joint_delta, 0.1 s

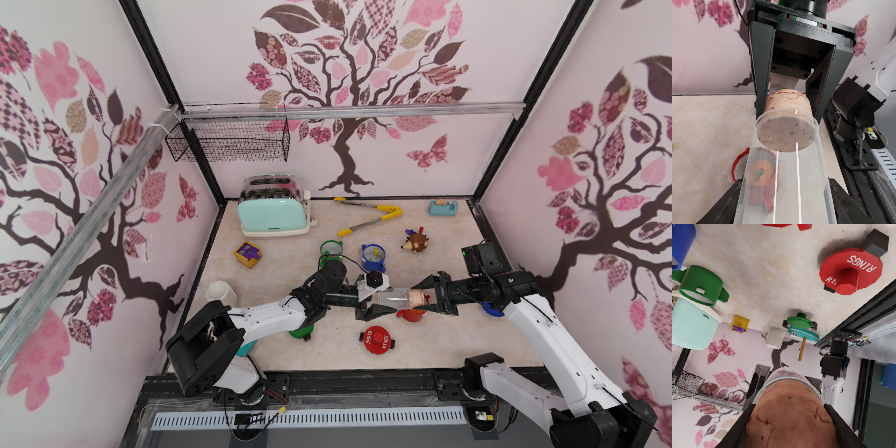R joints 11 55 51 -60 -48 106, 167 -144 209, 15 79 -60, -97 0 -24, 47. L joints -51 83 39 28 40 10, 170 -72 197, -2 -98 -22, -100 2 -1, 53. Camera -139 68 879, 65 0 -76, -2 -100 -1

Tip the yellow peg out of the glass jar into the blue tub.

R486498501498498489455 L502497493512492503459
